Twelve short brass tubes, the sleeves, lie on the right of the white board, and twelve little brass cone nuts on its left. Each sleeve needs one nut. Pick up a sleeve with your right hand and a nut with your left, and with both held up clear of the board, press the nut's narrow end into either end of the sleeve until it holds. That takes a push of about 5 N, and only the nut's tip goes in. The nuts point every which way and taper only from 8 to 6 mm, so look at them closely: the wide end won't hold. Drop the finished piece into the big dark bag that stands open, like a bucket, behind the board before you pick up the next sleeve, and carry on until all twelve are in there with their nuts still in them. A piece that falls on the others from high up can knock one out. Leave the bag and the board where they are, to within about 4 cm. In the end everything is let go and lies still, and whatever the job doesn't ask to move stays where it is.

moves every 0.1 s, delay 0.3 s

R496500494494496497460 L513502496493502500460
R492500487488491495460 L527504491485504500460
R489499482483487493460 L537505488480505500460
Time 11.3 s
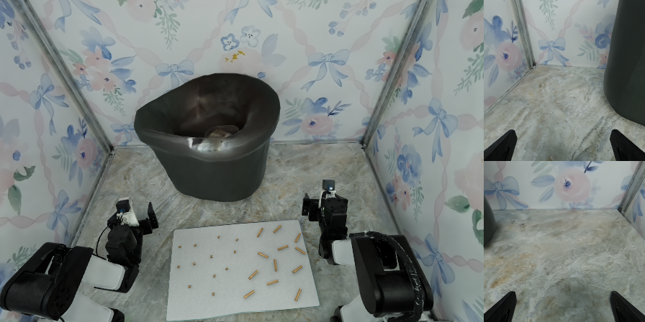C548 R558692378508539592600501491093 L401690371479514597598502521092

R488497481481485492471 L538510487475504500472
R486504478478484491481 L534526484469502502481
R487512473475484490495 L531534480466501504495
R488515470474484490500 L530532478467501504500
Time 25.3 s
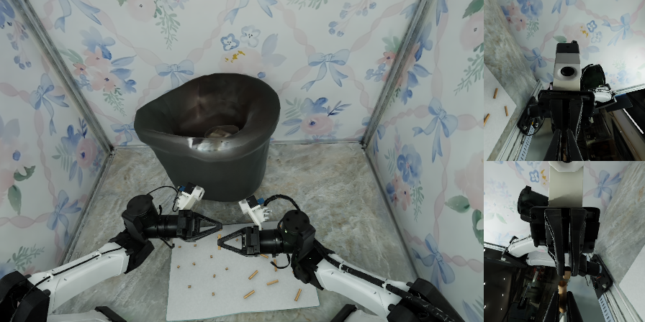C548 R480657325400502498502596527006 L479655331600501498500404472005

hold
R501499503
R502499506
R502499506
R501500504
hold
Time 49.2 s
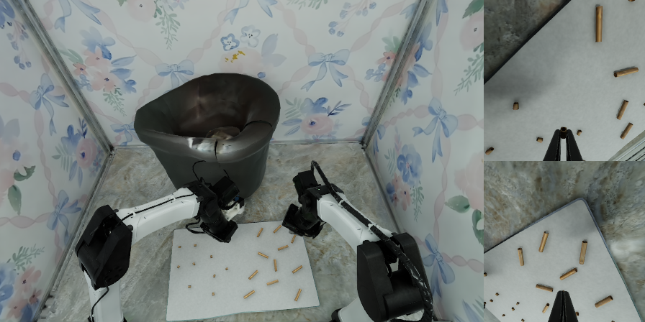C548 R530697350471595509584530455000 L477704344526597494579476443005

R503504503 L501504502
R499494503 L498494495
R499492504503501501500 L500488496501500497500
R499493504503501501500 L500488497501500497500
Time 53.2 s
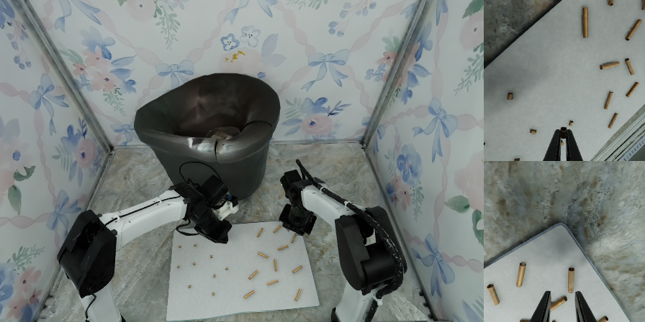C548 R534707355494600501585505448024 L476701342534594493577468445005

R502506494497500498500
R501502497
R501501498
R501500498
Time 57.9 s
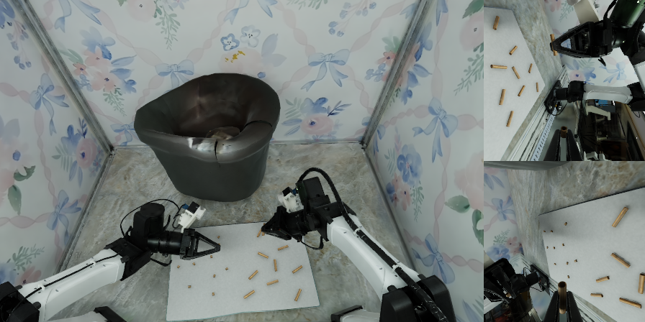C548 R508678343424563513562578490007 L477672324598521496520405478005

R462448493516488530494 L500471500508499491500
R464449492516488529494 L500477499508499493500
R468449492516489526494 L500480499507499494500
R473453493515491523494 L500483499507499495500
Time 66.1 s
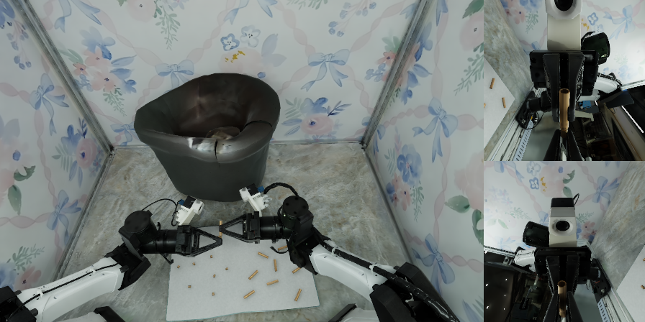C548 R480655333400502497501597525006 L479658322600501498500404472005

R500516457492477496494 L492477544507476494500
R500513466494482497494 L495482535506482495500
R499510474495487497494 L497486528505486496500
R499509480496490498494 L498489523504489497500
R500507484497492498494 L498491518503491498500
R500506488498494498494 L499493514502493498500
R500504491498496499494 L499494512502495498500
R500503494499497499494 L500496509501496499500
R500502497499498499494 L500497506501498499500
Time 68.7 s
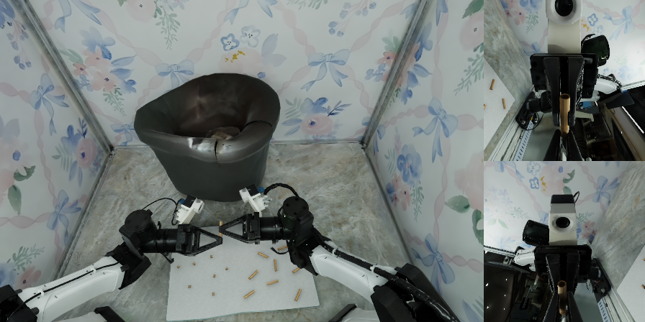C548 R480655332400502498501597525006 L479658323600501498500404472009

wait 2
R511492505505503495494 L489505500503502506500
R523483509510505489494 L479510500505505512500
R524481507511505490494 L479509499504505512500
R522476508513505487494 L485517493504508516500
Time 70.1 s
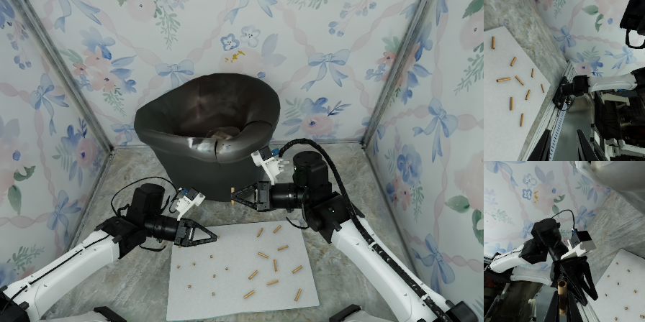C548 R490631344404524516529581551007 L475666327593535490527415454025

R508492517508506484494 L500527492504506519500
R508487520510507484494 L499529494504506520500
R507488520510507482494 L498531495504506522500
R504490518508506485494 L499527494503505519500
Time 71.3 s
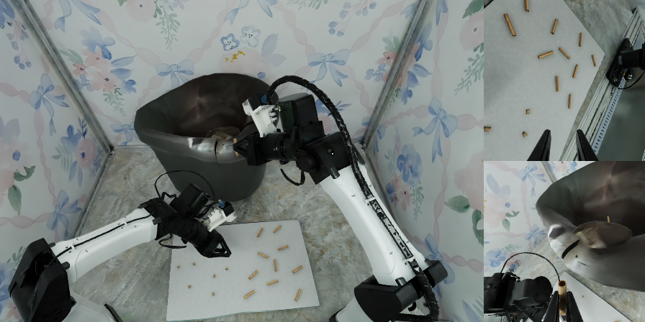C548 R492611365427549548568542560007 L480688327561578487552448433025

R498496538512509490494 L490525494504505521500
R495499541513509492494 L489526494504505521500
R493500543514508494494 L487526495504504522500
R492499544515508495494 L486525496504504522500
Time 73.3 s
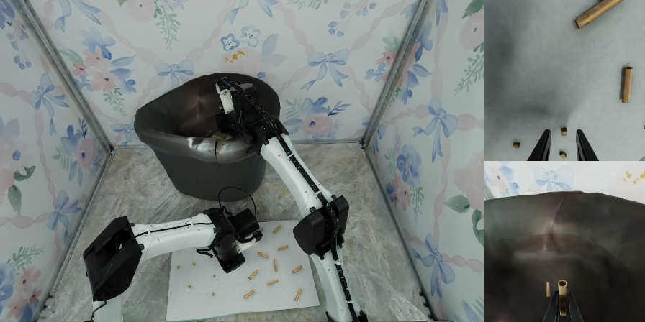C548 R479628415455543578588505548007 L480713329504600502553500415025

R494505508 L498502499
R495505507501501499494
R494506507
R495507507
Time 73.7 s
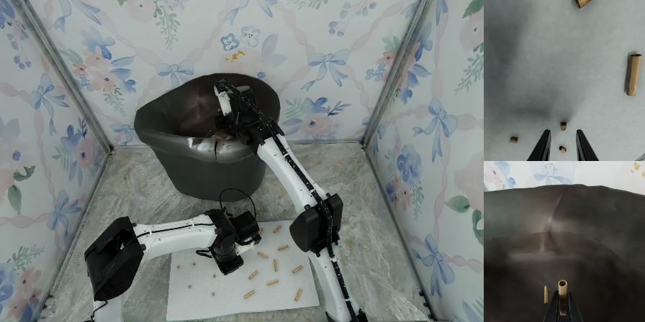C548 R477632418455544578588505548006 L477714328500600500552500415025

R496509504
R496507502
R497505502
R497504501
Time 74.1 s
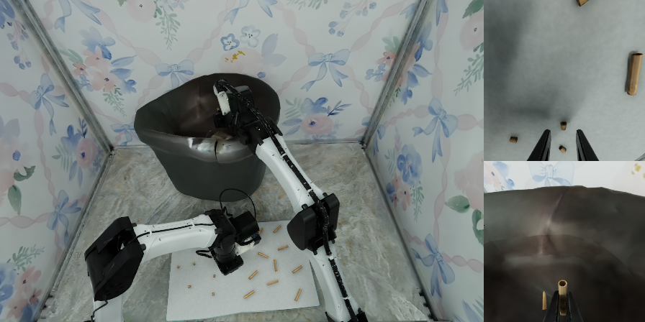C548 R477633420455543578588505548006 L477714328500600500552500415025

R497504501
R497504501
R497504501
R496504501
R497503501
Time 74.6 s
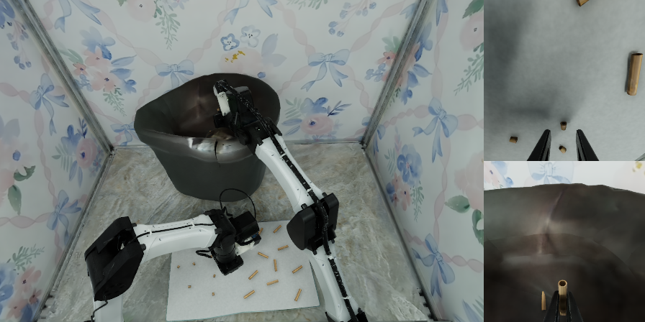C548 R477633420456543578588505547006 L477714328500600500552500415025

hold
R500498501
R501496501
R501497501
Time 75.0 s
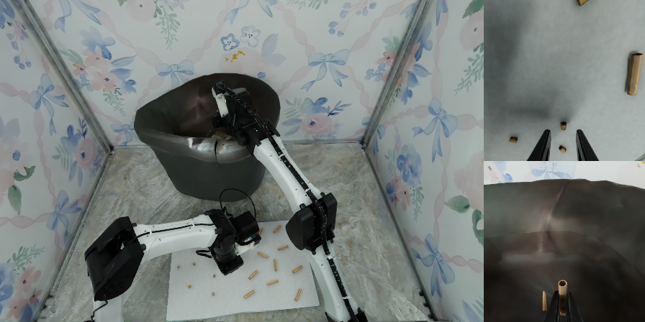C548 R476635420456544578588504547006 L477714328500600500552500415025

R501497500
R501498500
hold
hold
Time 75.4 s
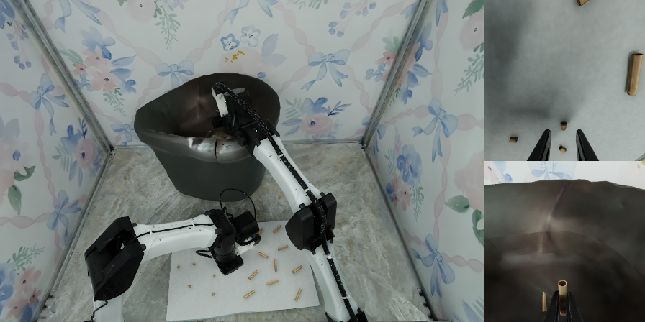C548 R476635420456544578588504547006 L477714328500600500552500415025

hold
R501499500500500500519
R501499500500500500519
R501499500500500500515
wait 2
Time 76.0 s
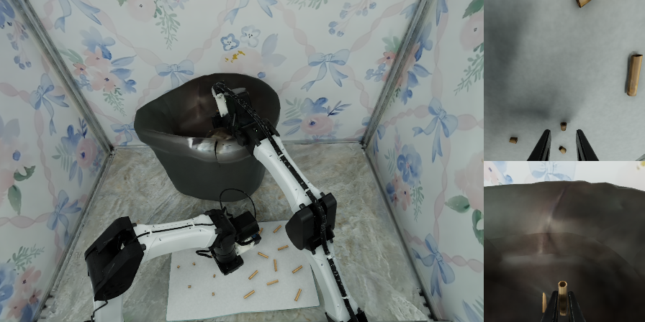C548 R476635420456544578588504547017 L478714328500600500552500415025

hold
R503485494502500501500
R506471489504500502500
R509458484506500503500
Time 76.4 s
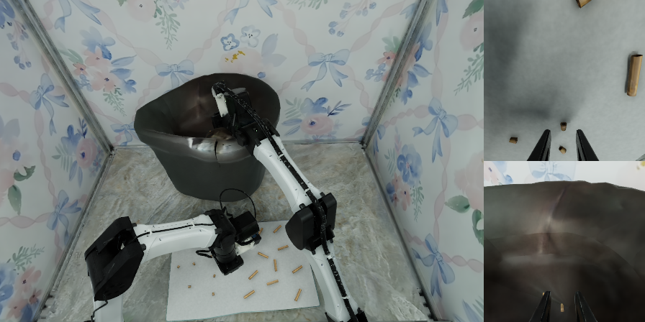C548 R476635420456544578588504547024 L478714328500600500552500415025

R509458485506500503500
R513449477507500504500
R517447471506500504500
R519447466506500503500
R515457473505500503500
R517466471503500502500
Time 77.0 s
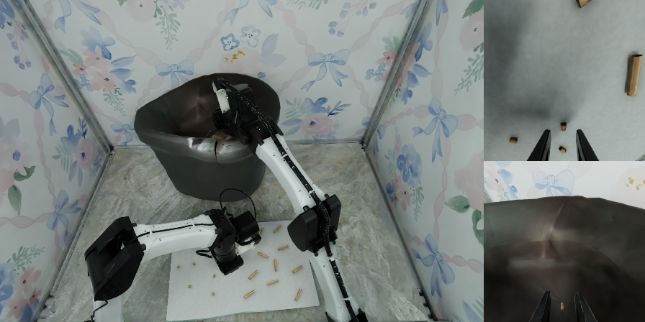C548 R477628417455540580588504548024 L478714328500600500552500415025

R518477468500500500500
R520482464497500499500
R523478459497500498500
R526479455496500498500
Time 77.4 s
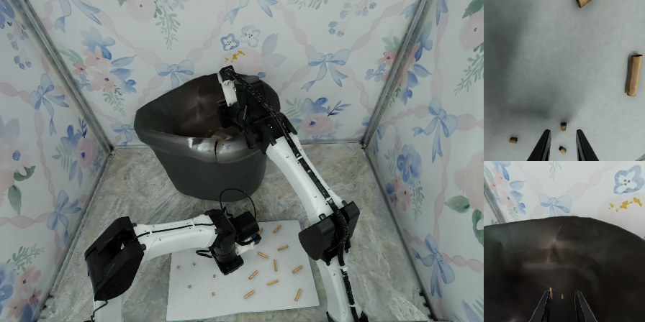C548 R482615409454535582588504548024 L478714328500600500552500415025

R527486454494500497500
R527494454492501496500
R527500454490501495500
R526505455489501495500
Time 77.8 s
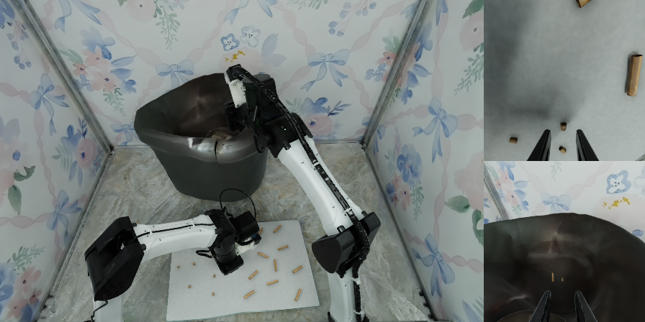C548 R488609399455537581588503548024 L478714328500600500552500415025

R527511455487503495500
R528516454487505496500
R527519455486506497500
R526522455486508498500
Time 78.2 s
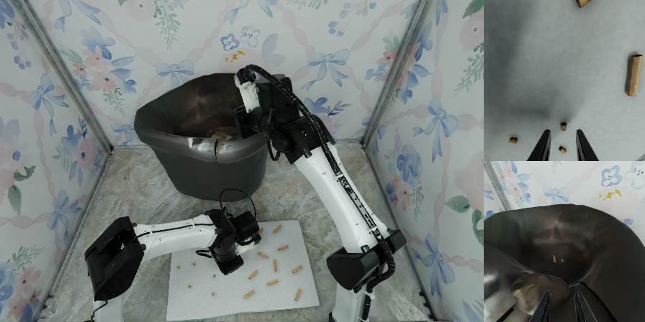C548 R495606387456544578588503547024 L478714328500600500552500415025

R524523456486509500500
R524526458486510500500
R524529460486512501500
R524530461486514502500
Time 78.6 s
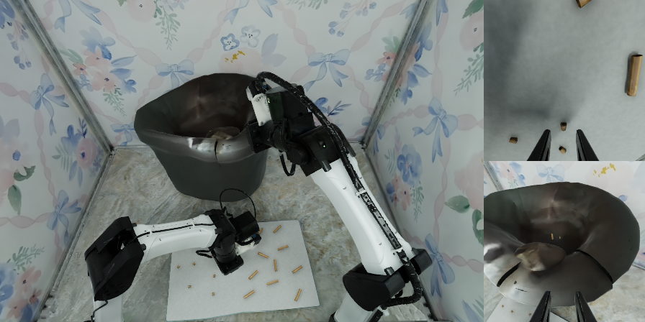C548 R502610376461553575590506543024 L478714328500600500552500415025

R523531463486514502500
R524532464486516502500
R524533465487517503500
R523534466487516502500
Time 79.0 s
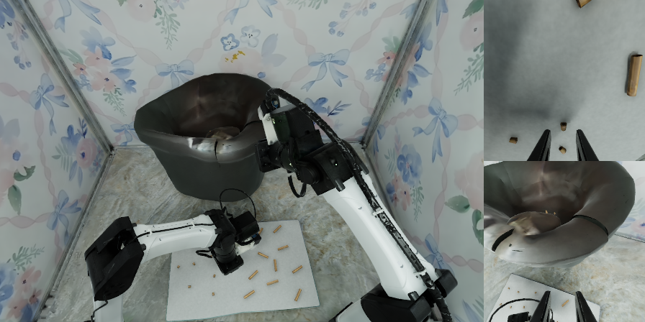C548 R508618365468562571594511533024 L478714328500600500552500415025

R523535466487517503500
R523535467487518503500
R522534469488517503500
R523535469487518503500
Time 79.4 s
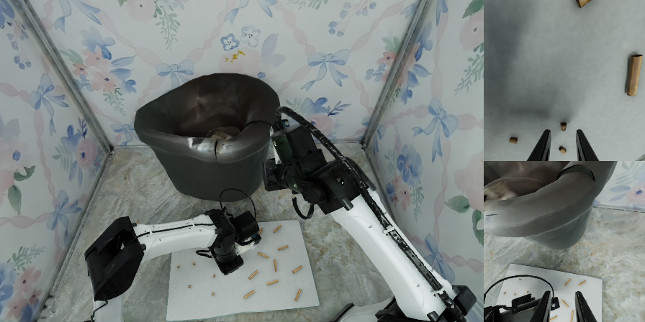C548 R513627356475570567597516519024 L478714328500600500552500415025

R523536469487519503500
R521534470488517502500
R521536470487518502500
R522537470487518502500
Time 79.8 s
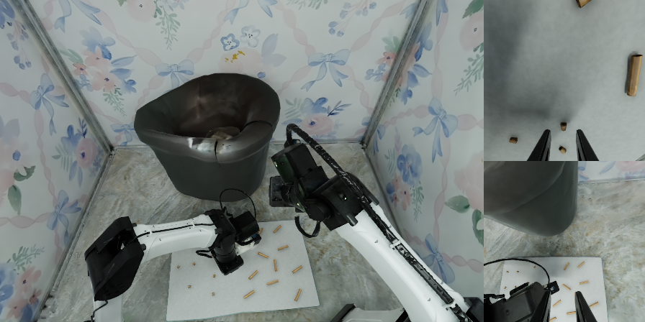C548 R518637348482577561598521502024 L478714328500600500552500415025

R521535472488517501500
R521537471488518501500
R521538472487519502500
R520535474488517501500
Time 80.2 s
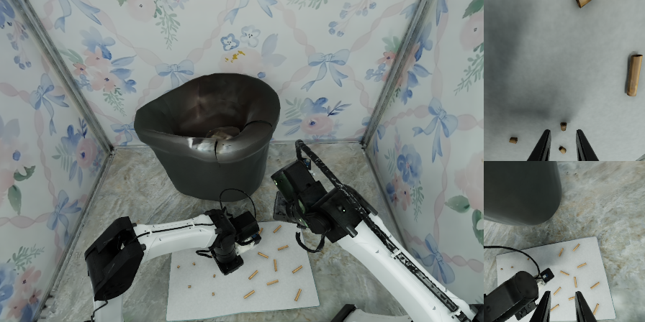C548 R523647341488583554596523485024 L478714328500600500552500415025

R520537474487517501500
R519539474487518502500
R517535476488516502500
R515537477487517502500 L500504500
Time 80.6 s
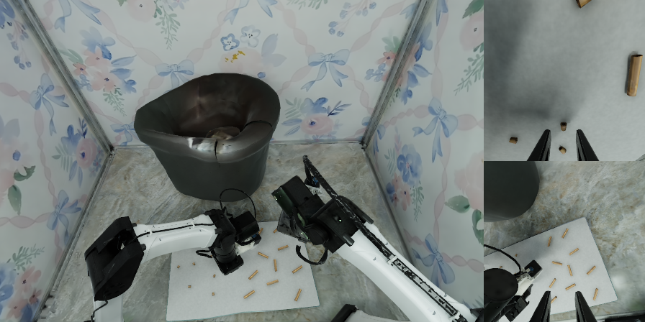C548 R527657335493589546592523468024 L478714328500600500552500415025

R514539479486519503500 L500508500
R513534482487516502500 L500509500
R511537485487517503500 L498512499
R508540488486519504500 L497515498
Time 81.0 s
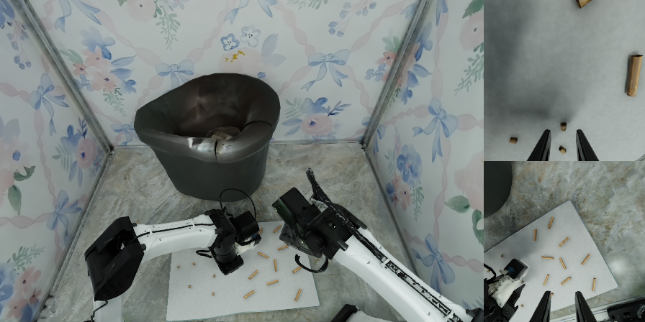C548 R530668330497593537586521454024 L478714328500600501552500415025

R508535488487515502500 L496514497
R506538489486516502500 L496511497
R504539491486517503500 L496507498
R506534491487515502500 L496505497
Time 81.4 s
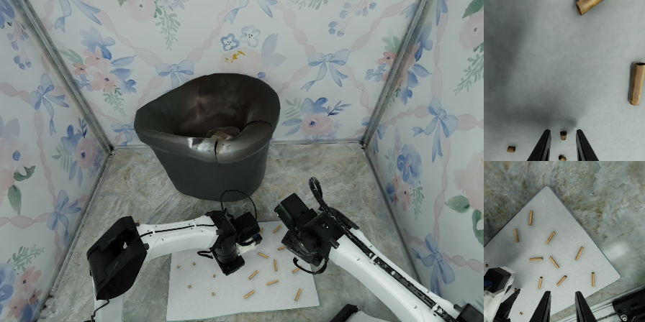C548 R532679328499597526577517438024 L479716328501600501552500415025

R505537490486516502500 L495505497
R504536490487515503500 L495504497
R505536489487515502500 L497502499
R505534488489512501500
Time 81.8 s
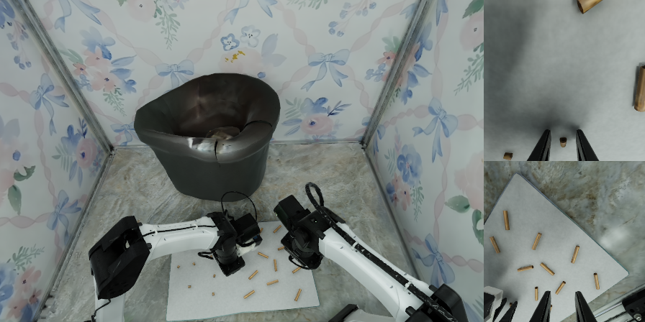C548 R533689328499599515566512426024 L478718328501600501552500415025

R504527489492509501500
R505524489493507500500
R506521489493506499500
R506519489493506499500
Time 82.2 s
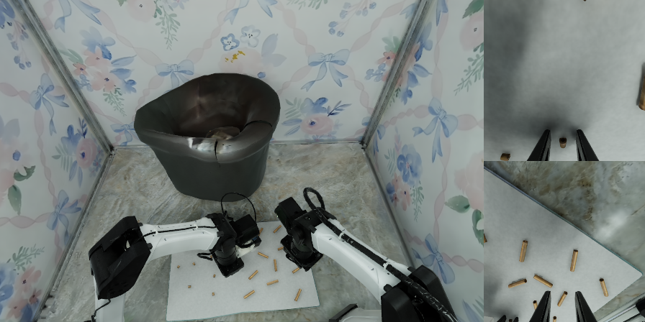C548 R533699328497600507557508418024 L478718328500600501552500415025

R507517488493505499500
R508516487493505498500
R508515486493504498500
R508515485493504498500
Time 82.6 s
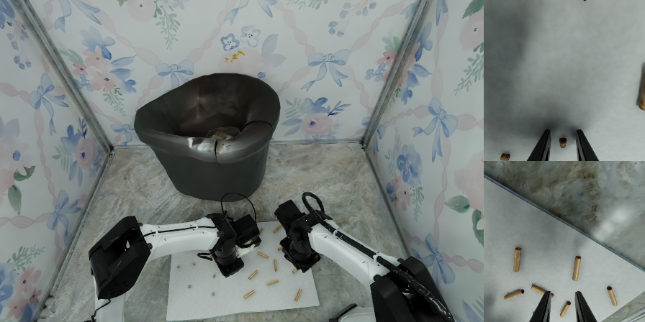C548 R532704329495600505553507416024 L478718328500600501552500415025

R508514485493504498500
R508511485493504498500
R508508485494503497500
R509506484494503497500
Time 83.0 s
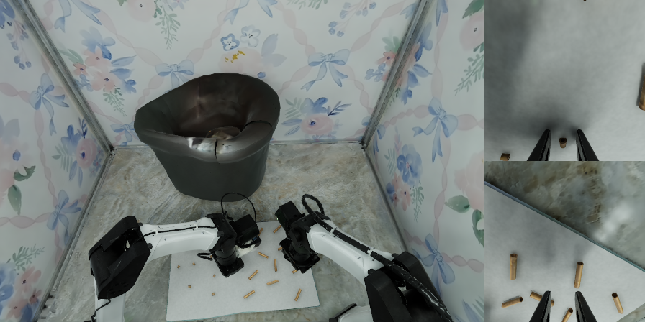C548 R532707329494600504551506414024 L478718328500600501552500415025

R509506484494502497500
R510506483493502497500
R509506483493502497500
R508504485494502497500
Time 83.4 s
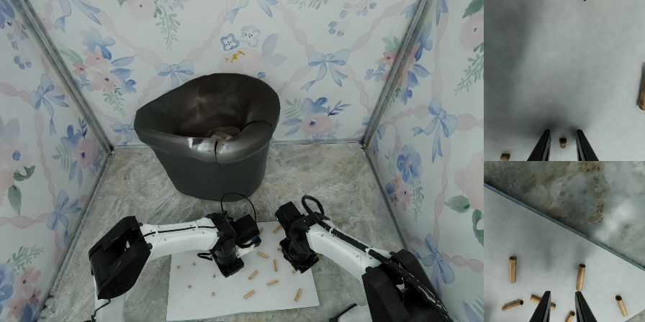C548 R532708329493600504550507414024 L478718328500600501552500415025

R506502489495501497500
R504501493497501498500
R503500496
R501500498
